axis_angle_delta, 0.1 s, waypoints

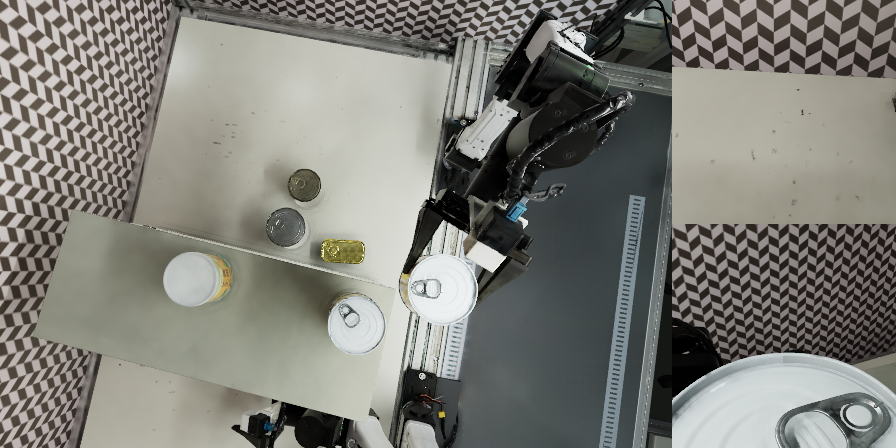R 118 -1 554, 35 92 -18, 93 -35 -1, 74. L 379 316 120, 98 9 -16, 9 -100 0, 95. Camera 232 4 1038, 3 -9 -100, -98 -18 -1

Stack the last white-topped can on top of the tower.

right position: 4.5 3.9 -1.2; rotation: -0.85 0.47 -0.24 0.6; gripper: 3.3
left position: 0.0 0.0 0.0; rotation: 0.40 -0.78 0.48 0.1
